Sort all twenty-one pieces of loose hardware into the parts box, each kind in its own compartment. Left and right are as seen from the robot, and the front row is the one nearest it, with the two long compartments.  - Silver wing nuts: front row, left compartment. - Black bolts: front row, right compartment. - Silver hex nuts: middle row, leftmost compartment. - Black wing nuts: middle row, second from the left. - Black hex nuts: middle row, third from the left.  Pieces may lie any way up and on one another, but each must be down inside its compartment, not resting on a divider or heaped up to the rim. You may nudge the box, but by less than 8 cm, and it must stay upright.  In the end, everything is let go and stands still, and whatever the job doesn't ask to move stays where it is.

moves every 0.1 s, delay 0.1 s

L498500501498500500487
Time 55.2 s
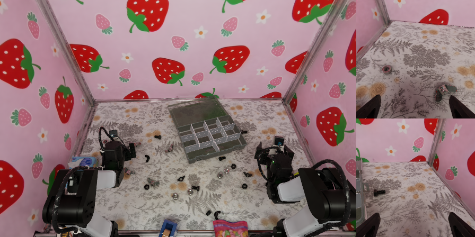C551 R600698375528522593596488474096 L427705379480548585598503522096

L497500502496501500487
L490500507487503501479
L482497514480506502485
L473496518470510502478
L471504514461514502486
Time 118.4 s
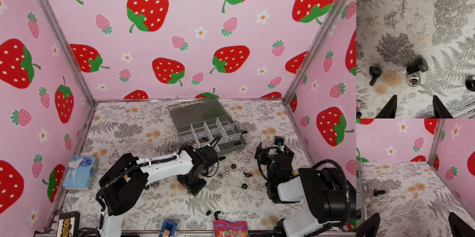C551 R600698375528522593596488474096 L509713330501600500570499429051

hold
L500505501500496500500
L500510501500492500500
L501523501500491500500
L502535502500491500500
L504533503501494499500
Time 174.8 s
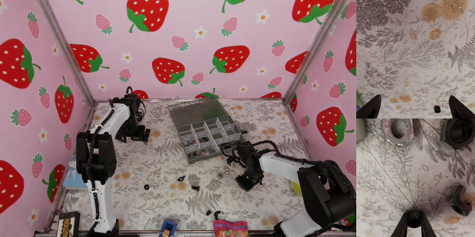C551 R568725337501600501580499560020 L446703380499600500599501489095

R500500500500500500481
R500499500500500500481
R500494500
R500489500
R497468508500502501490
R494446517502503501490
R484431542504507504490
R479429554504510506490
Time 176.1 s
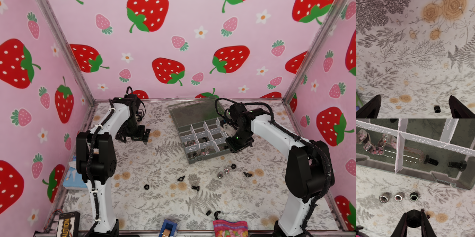C551 R555701372493599508587502549020 L446703380499600500599501489095

R469488577503517514490
R473497564503514512490
R477507551503512510490
R480530527500508507490
R480546514499505505490
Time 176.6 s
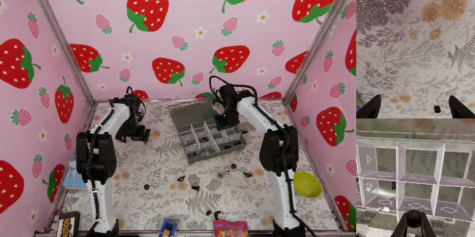C551 R545703399484598515593510535020 L446703380499600500599501489095

R482548507499502504490
R483546506500501503490
R488530505501501502490
R494515505501502502490
R497503505502502502490
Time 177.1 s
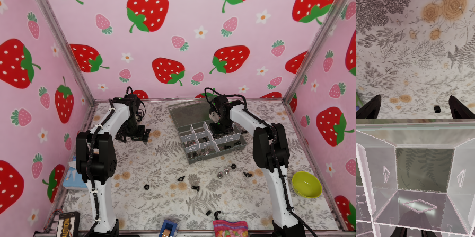C551 R542721400484598511594512532021 L446703380499600500599501489095

R497500505502502502490
R497500504
R497500503
R498500503
R498500503
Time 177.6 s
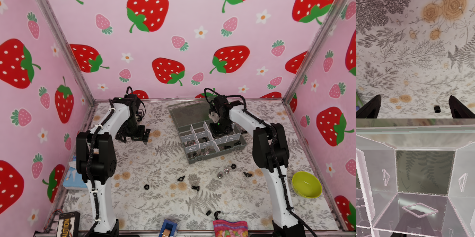C551 R542721401484598512594512531021 L446703380499600500599501489095

R498501502
R498501501
hold
hold
hold
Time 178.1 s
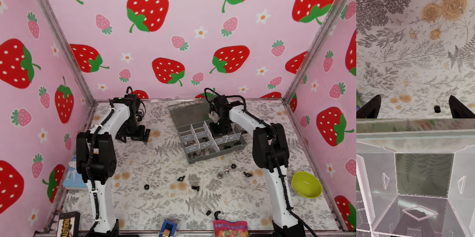C551 R542721401483598513595512530021 L446703380499600500599501489095

hold
hold
hold
R500500499500500500514
R500500500500500500506
R500499500500500500505
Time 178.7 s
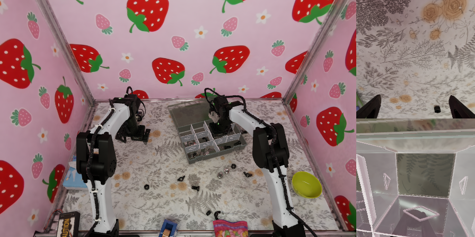C551 R541721401483598512595513530025 L446703380499600500599501489095

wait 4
R501495500
R502491500
R505472497
R508453495
R511432491501501500500
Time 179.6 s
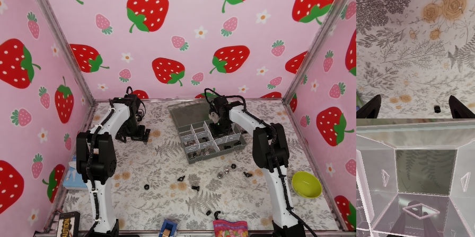C551 R542721400483598511595513530027 L446703380499600500599501489095

R514417489502502500500
R519424472501511498500
R523440457499520497500
R528474436495532494500
R531500428493540491500
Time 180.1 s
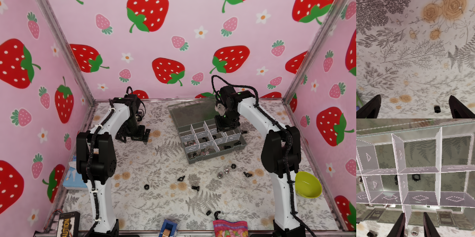C551 R546700392485598511597513519027 L446703380499600500599501489095

R530522430495545490508
R525531439500546489508
R520529458505540491511
R517525475508533492507
R511513496510523495500
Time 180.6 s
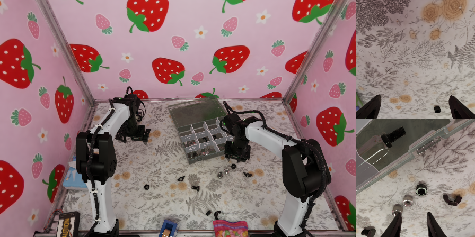C551 R557712360501600500596499471039 L446703380499600500599501489095

R507505505510514497500
R503497509509507498500
R503493507507504498500
R504492505505502497500
R504492503504501497500
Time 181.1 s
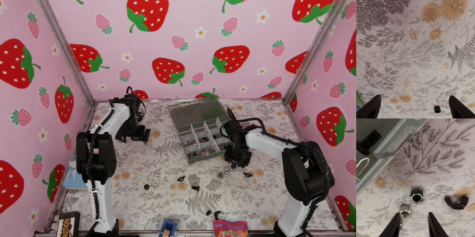C551 R558716360502600505590500456040 L446703380499600500599501489095

R504492502504500497500
R504492502504500497500
R504493501503500498500
R503496500
R502500499
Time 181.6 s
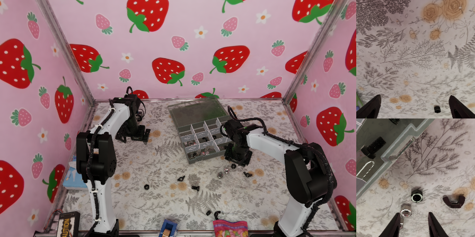C551 R559714361504600509590501456040 L446703380499600500599501489095

R502502498
R501502498
R500502499
hold
hold
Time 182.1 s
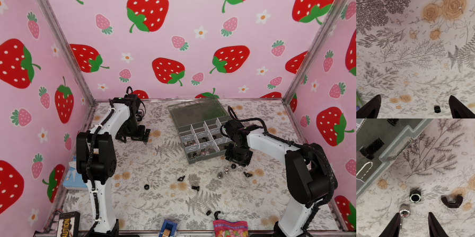C551 R559714361505599509590500456040 L446703380499600500599501489095

R500506500
R501512500
R502524502
R502535503
R501533505
R500526505
R499513507
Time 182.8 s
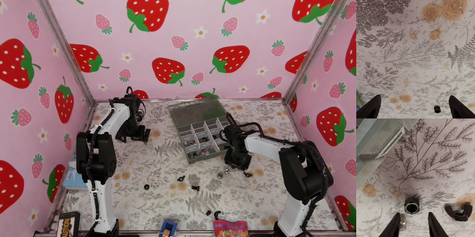C551 R560722359505600507590498456040 L446703380499600500599501489095

R499507507
R500507504
R500507502
R501507501
R501507501
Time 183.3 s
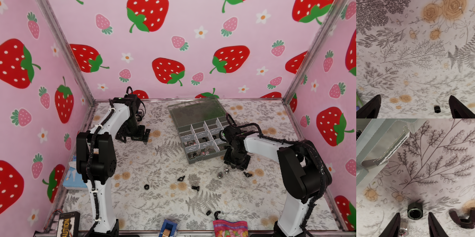C551 R559723361505599509590500456040 L446703380499600500599501489095

R501506500
R501504501
hold
hold
hold
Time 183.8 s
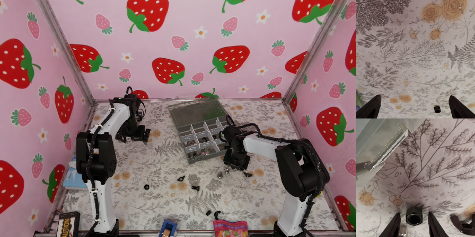C551 R560725361505600508590499456040 L446703380499600500599501489095

hold
hold
R499499500500500500460
R499499500500500500460
R499499500500500500481
R499499500500500500481
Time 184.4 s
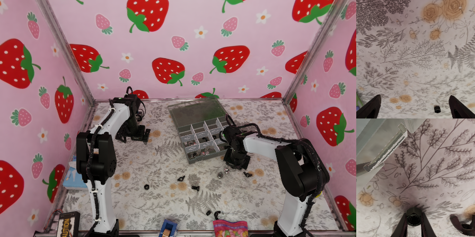C551 R560725361505600508590499456020 L446703380499600500599501489095

R499499501500500500481
R498494501
R498490500
R495470506502496499490
R492451511503492498490
R484438530507481495490
R479434544510471492490
R475450557511461485490
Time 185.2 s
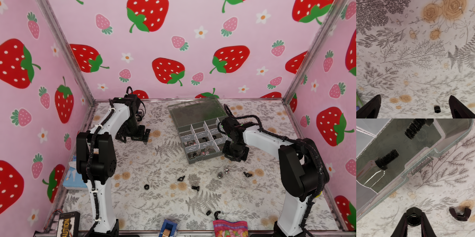C551 R556712368505599513593501464020 L446703380499600500599501489095

R477473563510457479490
R480494561507458476490
R482498558507460475490
R488495545507470481490
R492494534508478487490
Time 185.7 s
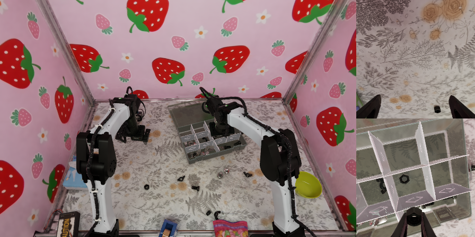C551 R545705392511595529599486507020 L446703380499600500599501489095

R503511522504488492490
R510529521503494495490
R511538521502497497490
R512540518502499498490
R508528511501499498490
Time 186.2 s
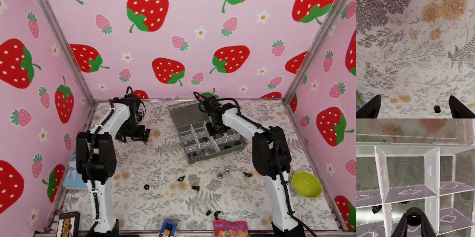C551 R545713401515593533594477525020 L446703380499600500599501489095

R501516505501499499490
R497504503
R498501502
hold
hold
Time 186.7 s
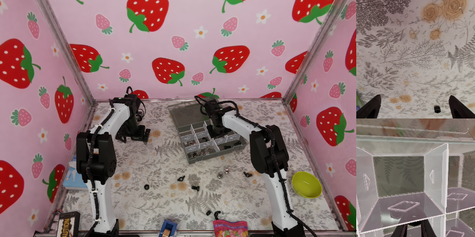C551 R546719403515593532594476525020 L446703380499600500599501489095

hold
hold
hold
hold
hold
hold
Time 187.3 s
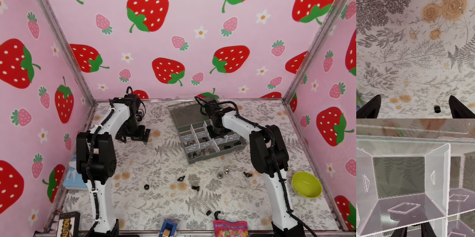C551 R546719403515593533594476525020 L446703380499600500599501489095

hold
hold
hold
hold
hold
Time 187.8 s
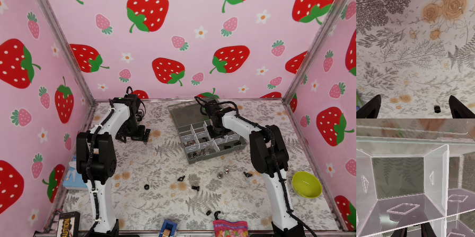C551 R546719403516593533594475525020 L446703380499600500599501489095

R500499500500500500514
R500499500500500500506
hold
hold
hold
hold
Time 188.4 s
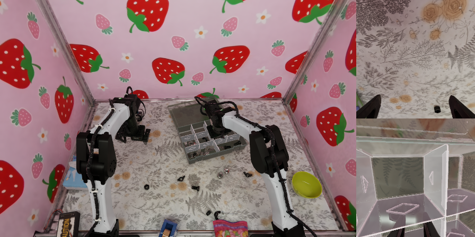C551 R547719403516593533594475525026 L446703380499600500599501489095

hold
R499494498
R498488496
R495468489
R492447482
R493433473499496500500
R496425466498492500500
R514442452492482499500
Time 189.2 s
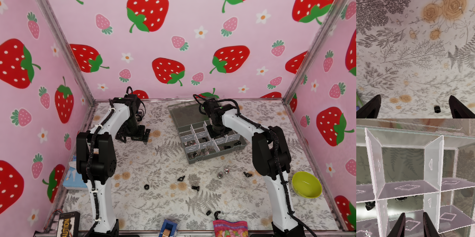C551 R545710398517594531592474528026 L446703380499600500599501489095

R530464439486472498500
R542490424479461497507
R548504420476455498507
R547518423477452502512
R543527424479449505509
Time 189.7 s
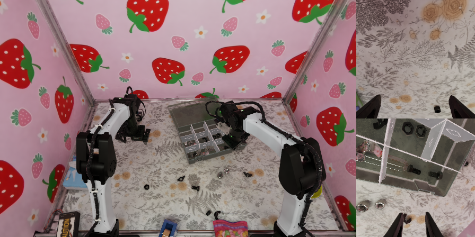C551 R560701373513598517575479563034 L446703380499600500599501489095

R532533436483453507513
R522534451487459509509
R507524475493471509505
R499514490498481508500
R493503499501489507500
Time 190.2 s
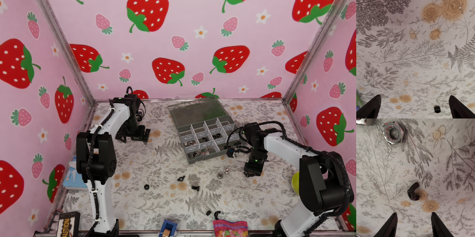C551 R575713351507600499542498591049 L446703380499600500599501489095

R493500499501494505500
R495498497499497505500
R495498495499498504500
R496498494498499504500
R496498494498499504500
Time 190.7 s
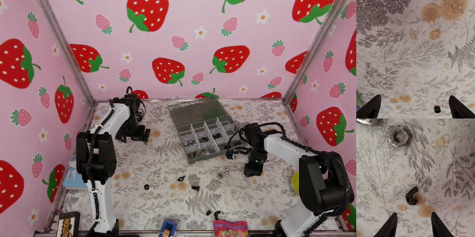C551 R574715352504600502533497594049 L446703380499600500599501489095

R497498495498500503500
R498499495
R499500495
R500500495
R501500497
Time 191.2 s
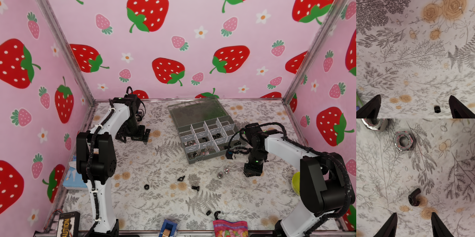C551 R573714351501600501532499595049 L446703380499600500599501489095

R501500498
hold
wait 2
R501505501
R501511501
R501523502
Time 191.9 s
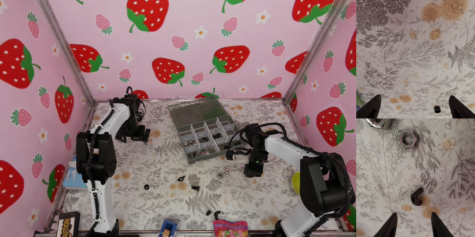C551 R574715350501600499532500595049 L446703380499600500599501489095

R500533505
R500531507
R499525508
R499514510
R499508509
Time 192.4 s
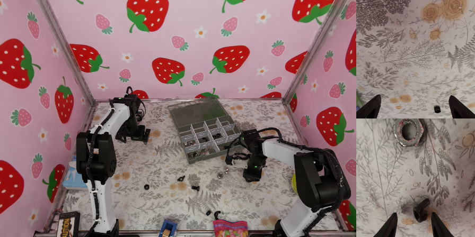C551 R574723349501600499533501594049 L446703380499600500599501489095

R499507506
R500507504
R500507503
R500507502
R500506502
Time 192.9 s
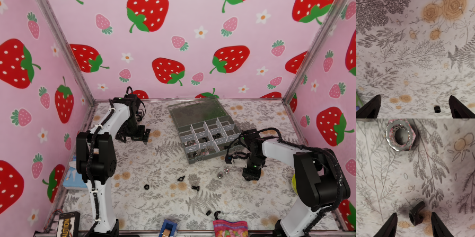C551 R574723350501600500533499594049 L446703380499600500599501489095

R500504501
R500502501
hold
hold
hold
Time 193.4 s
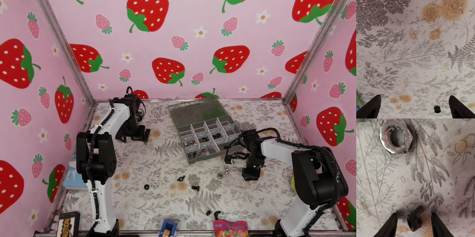C551 R574725351501600500533499594049 L446703380499600500599501489095

hold
R501500499500500500460
R501500499500500500460
R501500500500500500471
R500499500500500500484
R500499500500500500485
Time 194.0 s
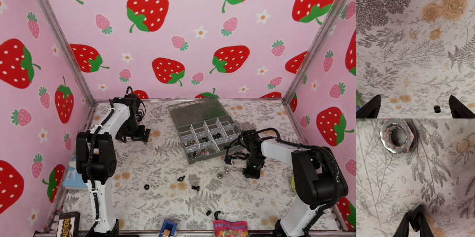C551 R574725351501600500533500594016 L446703380499600500599501489095

R500499500500500500485
R500494500
R500489500
R494468507501497501490
R488447513501494503490
R469432533505487507490
R453429544507481511490
R439450548506475514490
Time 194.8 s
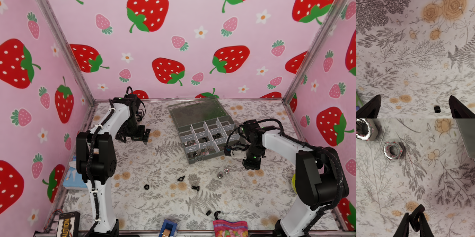C551 R570711359498600504528496596016 L446703380499600500599501489095

R433475546503472515490
R429493547503470516490
R425494551507469517490
R424487554512470518490
R426482554514471518490
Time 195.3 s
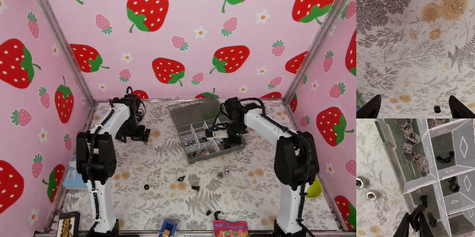C551 R546704381480598509496490599016 L446703380499600500599501489095

R442486542512478514490
R457492530510484511490
R469512513505490507490
R472527508503494505490
R472535507503496504490
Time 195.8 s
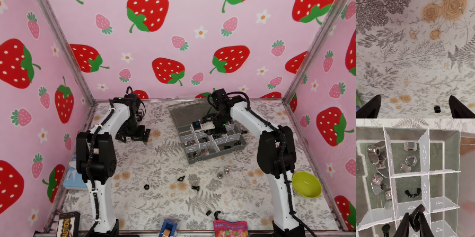C551 R530705395467593513477479595016 L446703380499600500599501489095

R473540504501497503490
R481528502500498502490
R489515503500500501490
R493502503
R493498503
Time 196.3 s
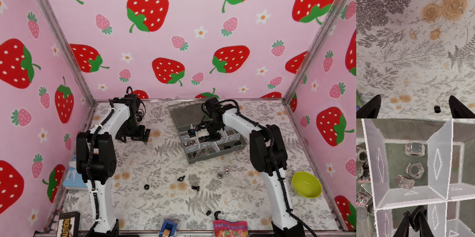C551 R526718395467594510474481595016 L446703380499600500599501489095

R493498503
R493498503
R493497503
R493498503
R494498502
R494498502
R495498501
R497499500
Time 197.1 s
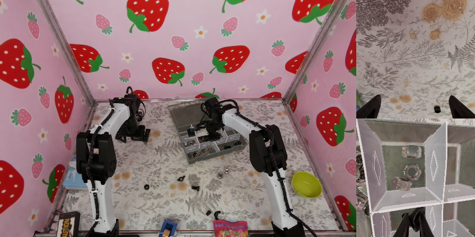C551 R525718395467594511475480595016 L446703380499600500599501489095

R498499501
hold
hold
hold
R500498501
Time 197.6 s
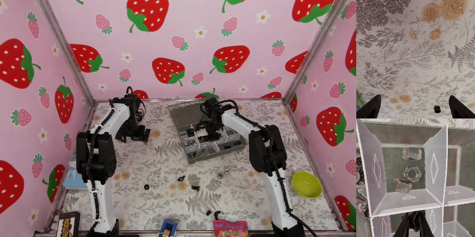C551 R524718395467594511475480595016 L446703380499600500599501489095

R500498501
R500498501
R500498501 L501500500
L501499500
L500500500
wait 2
R500500500500500501514
R500499500500500501506
hold
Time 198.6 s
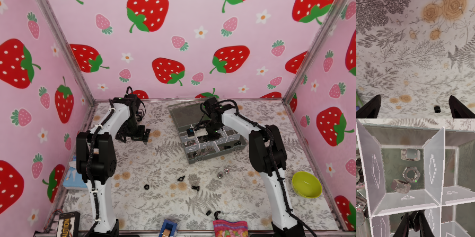C551 R524718395466593511475480595021 L446703380499600500599501489095

hold
hold
hold
hold
R503495498
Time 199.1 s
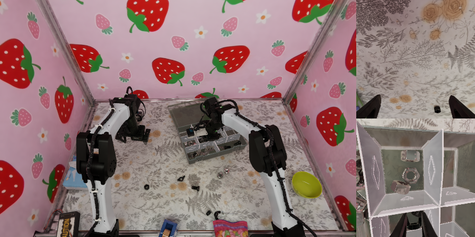C551 R524718395465593511475479595022 L446703380499600500599501489095

R505490497
R512468495
R519447492
R518431486501501500500
R512421482502502501500
R487438465500505500500
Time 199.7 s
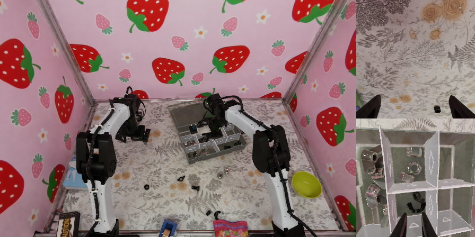C551 R527708394466593510475481595022 L446703380499600500599501489095

R466462451496508500500
R446484436492512498508
R438497430490515497508
R439498435492518497514
R443494443494522497510
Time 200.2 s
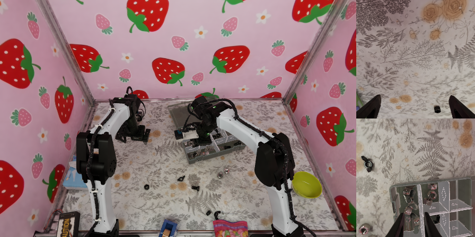C551 R511697375465594506479486597029 L446703380499600500599501489095

R443497448496523498515
R440501449496524498511
R433516452497524499506
R427532454497524499500
R435545464497522498500
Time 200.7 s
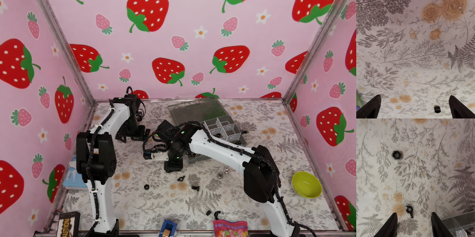C551 R482700346469595503497496600049 L446703380499600500599501489095

R446547473497520497500
R466529492500516499500
R481512506502512501500
R493500513504509502500
R495496513504506502500
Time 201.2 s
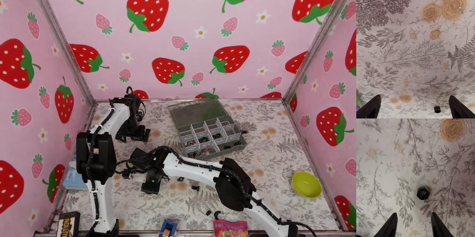C551 R465715332473596500511503599049 L446703380499600500599501489095

R497497512504505501500
R498498511504504500500
R498498511504503500500
R499499510504503500500
R500501508503502500500
